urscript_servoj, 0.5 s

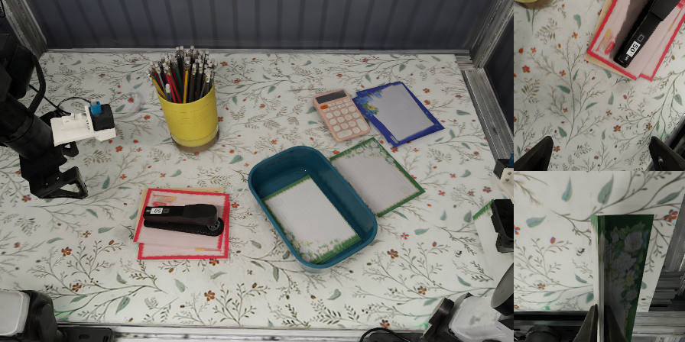R joints -40 75 50 -65 0 -38, 157 -427 94, -1 1 -100, -1 -100 -1, 6. L joints 3 80 68 -72 14 68, 251 278 159, 10 -23 -97, -91 -42 0, 88. Camera -129 -41 704, 57 3 -82, 2 -100 -2
servoj([-0.6936, 1.3158, 0.8793, -1.1369, -0.0012, -0.6619]) # right
rq_move(239) # right
servoj([0.0483, 1.3934, 1.1804, -1.2596, 0.2368, 1.1782]) # left
rq_move(4) # left

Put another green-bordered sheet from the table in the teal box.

servoj([-0.6852, 1.3093, 0.8965, -1.1524, 0.0090, -0.6511]) # right
rq_move(255) # right
rq_move(0) # left
